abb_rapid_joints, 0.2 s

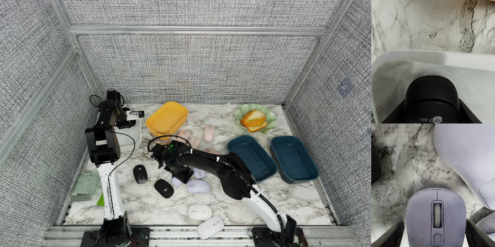R joints 60 143 124 -74 10 96, 263 85 15, 12 -13 -98, -60 -80 3, 77. L joints 11 144 125 -48 10 90, 571 387 39, 41 -10 -91, -90 -17 -39, 60. Camera -130 69 881, 63 -1 -77, 0 -100 1
T_ROB_R: MoveAbsJ [59.6,143.4,124.4,-73.9,10.2,95.7], vmax, fine, tool0;
T_ROB_R: g_MoveTo 77.3;
T_ROB_L: MoveAbsJ [11.3,143.6,125.1,-48.1,9.9,90.3], vmax, fine, tool0;
T_ROB_L: g_MoveTo 60.0;

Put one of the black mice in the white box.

T_ROB_R: MoveAbsJ [59.6,143.4,124.8,-73.6,9.6,96.1], vmax, fine, tool0;
T_ROB_R: g_MoveTo 77.9;
T_ROB_L: MoveAbsJ [11.4,143.1,123.8,-47.5,10.0,90.9], vmax, fine, tool0;
T_ROB_L: g_MoveTo 39.2;
